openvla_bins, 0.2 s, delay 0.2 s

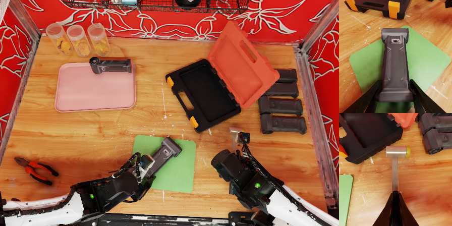R 211 148 811, 11 -24 96, 99 14 -8, 12. L -78 198 819, 52 -20 83, 71 64 -29, 62. Camera 852, 2 -41 -91

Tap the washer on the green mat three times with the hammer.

127 133 140 128 127 128 0 127 123 113 124 126 128 58
